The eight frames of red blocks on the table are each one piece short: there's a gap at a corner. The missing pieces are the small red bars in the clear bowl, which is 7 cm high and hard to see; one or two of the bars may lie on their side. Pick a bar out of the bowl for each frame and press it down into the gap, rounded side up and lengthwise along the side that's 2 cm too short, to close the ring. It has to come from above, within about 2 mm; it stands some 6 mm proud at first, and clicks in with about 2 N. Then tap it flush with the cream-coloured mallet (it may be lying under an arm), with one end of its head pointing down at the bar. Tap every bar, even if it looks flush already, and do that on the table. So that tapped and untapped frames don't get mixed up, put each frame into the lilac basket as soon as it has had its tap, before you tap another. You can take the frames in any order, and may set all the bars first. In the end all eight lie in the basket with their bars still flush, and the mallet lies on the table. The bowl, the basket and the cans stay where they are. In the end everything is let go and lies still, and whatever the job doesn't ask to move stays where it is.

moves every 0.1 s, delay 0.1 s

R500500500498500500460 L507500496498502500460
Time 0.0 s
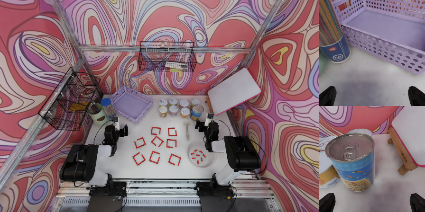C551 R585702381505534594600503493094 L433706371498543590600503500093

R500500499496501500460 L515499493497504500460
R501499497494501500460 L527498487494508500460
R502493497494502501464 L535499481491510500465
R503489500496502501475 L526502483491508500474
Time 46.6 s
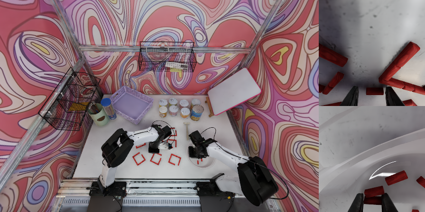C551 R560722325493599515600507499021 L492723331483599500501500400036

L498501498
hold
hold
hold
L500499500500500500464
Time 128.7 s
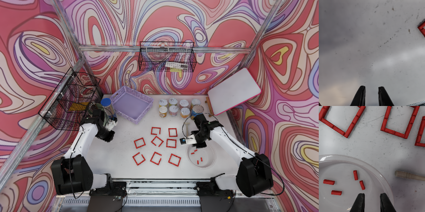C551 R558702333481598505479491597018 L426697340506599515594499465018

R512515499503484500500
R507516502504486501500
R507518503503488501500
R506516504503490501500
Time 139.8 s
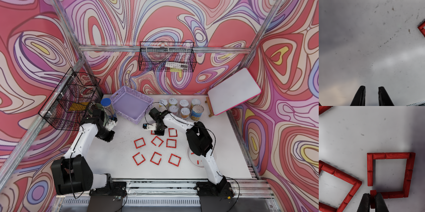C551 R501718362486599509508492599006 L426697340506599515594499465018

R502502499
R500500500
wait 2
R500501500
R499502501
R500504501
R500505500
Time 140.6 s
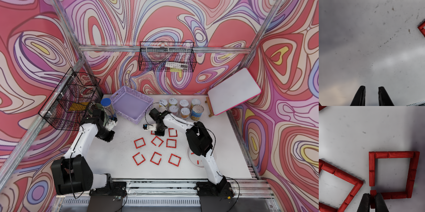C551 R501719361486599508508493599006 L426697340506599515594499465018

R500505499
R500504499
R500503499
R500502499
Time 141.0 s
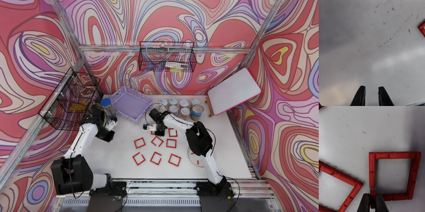C551 R501720361486599509508492599006 L426697340506599515594499465018

R500502499
hold
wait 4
R500495500500499500514
R500490500500499500511
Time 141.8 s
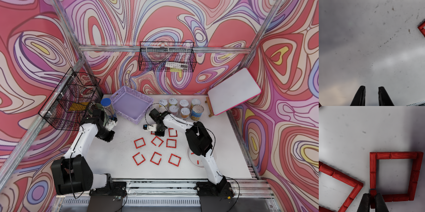C551 R501720361486599508508493599007 L426697340506599515594499465018

R499487500500500500508
R497484501
R496484503
R497487503
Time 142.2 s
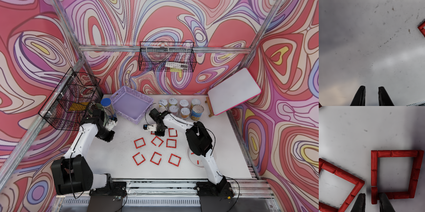C551 R501719361487599508508493599017 L426697340506599515594499465018

R499491501
R500492501
R499492501
R499494501501500500483
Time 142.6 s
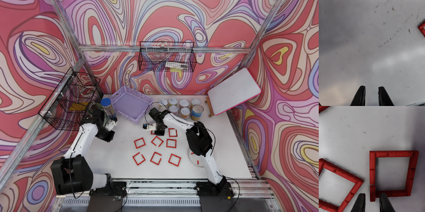C551 R501718361487599508508493599017 L426697340506599515594499465018

R498496502501500501483
R499499502
R499501502
R499504501
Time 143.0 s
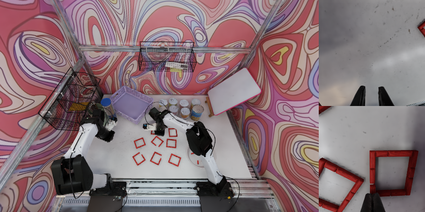C551 R501718361487599508508493599000 L426697340506599515594499465018

R498507501
R500513499500500500500
R503517497499500498500
R506523494497500497500
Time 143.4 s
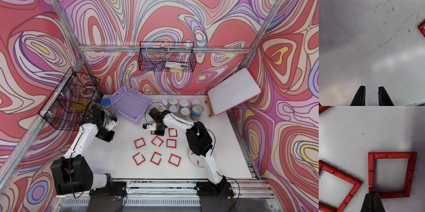C551 R501719361486599508508493599000 L426697340506599515594499465018

R508526492495500495500
R511533489494500494500
R515542485492500492500
R515541485492500492500
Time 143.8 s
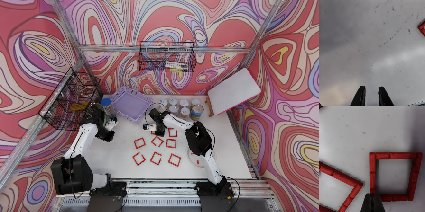C551 R501720361487599508508493599000 L426697340506599515594499465018

R514537486492500492500
R506516494497500496500
R498498502501500501500
R499498501
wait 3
R499491501501501500519
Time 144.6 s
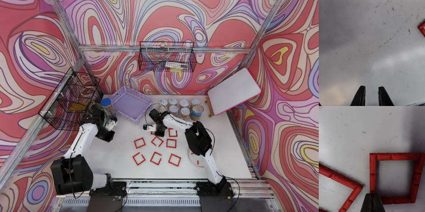C551 R501721361487599508508493599000 L426697340506599515594499465018

R500483501501501500519
R503474499500508500513
R507466497500515500500
R516460491501522500500
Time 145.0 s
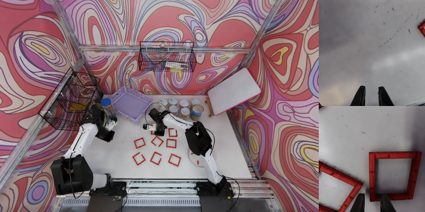C551 R501719361488599507510494599018 L426697340506599515594499465018

R523453487502526500500
R530452482502527500500
R536459479502526500500
R533472481501522499500
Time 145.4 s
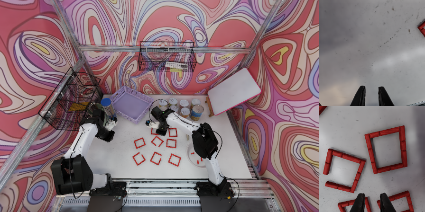C551 R507709357489599510532494595018 L426697340506599515594499465018

R535479481500520499500
R535480481501520499500
R538480480501520499500
R541479481502521500500
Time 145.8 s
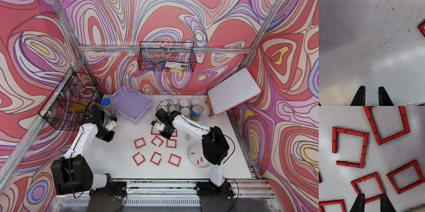C551 R516704350493599510548495588018 L426697340506599515594499465018

R542480481503521500500
R544483479502521500500
R531487486502515499500
R532489486502515499500
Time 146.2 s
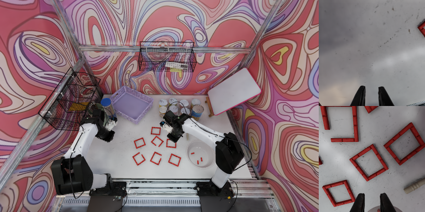C551 R528700343495599511563495577018 L426697340506599515594499465018

R535492483502516499500
R543493478501518499500
R533491485503515500500
R532492486503515500500
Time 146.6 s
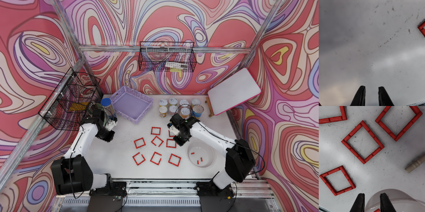C551 R538699337497599511573495568018 L426697340506599515594499465018

R535497483502516499500
R542500478501518498500
R532497485502514499500
R531499484502515499500
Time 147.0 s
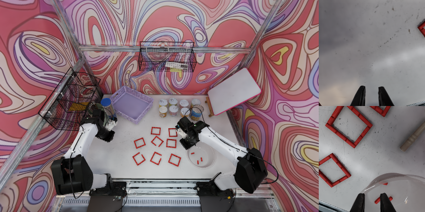C551 R548699331499599511582495556018 L426697340506599515594499465018

R534502483501516499500
R538505479501518498500
R539507479502520498500
R539511479502521498500
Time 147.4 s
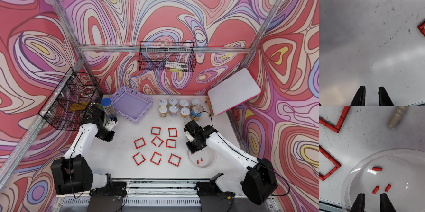C551 R557700326500599511590495543018 L426697340506599515594499465018

R534511482501519498500
R529514486501519498500
R523515490502518499500
R522516491502517499500
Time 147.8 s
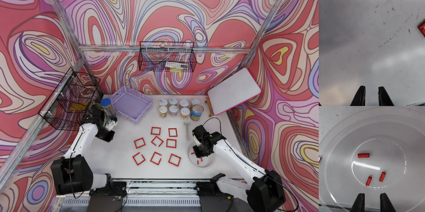C551 R567705320503600509597495526018 L426697340506599515594499465019

R516510496503513499500
R511509500504511499500
R507510502504510499500
R508511501503510499500
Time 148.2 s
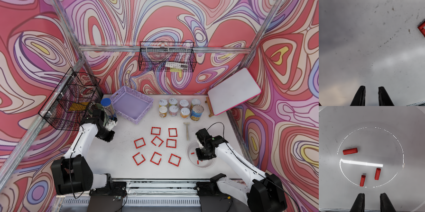C551 R570709317504600508599495514018 L426697340506599515594499465019

R507509502503510498500
R507508502503509498500
R507508502503509498500
R507509501502508498500
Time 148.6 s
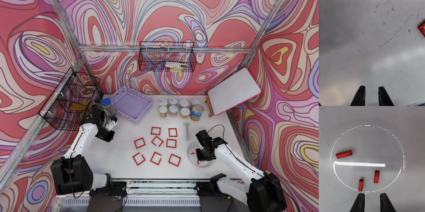C551 R571712317505600508600495506018 L426697340506599515594499465019

R508509501502508498500
R507506502502506498500
R506503502503505498500
R505501502503503498500
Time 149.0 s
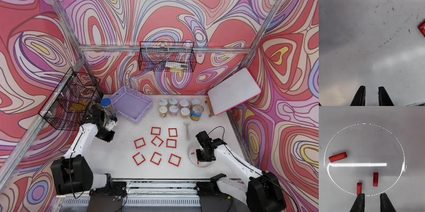C551 R572715316505600508600495501018 L426697340506599515594499465019

R506501501502503498500
R506501501502502498500
R506500501502502498500
R504500500502502498500
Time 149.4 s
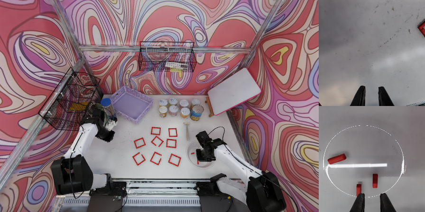C551 R572715317505600508600495500018 L426697340506599515594499465019

R503499501
hold
hold
hold
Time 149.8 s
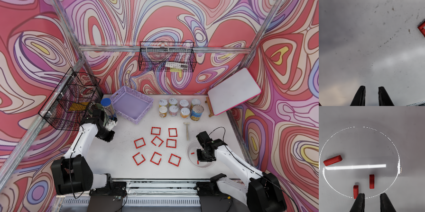C551 R573715317507599510600493498018 L426697340506599515594499465019

hold
R500506500
R500510500
R500510500
R499510502
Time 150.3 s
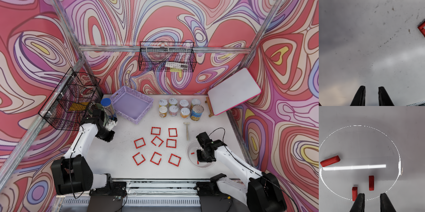C551 R574716316507599510600493498018 L426697340506599515594499465019

R499510503
R499511502
R500510501
R500509502
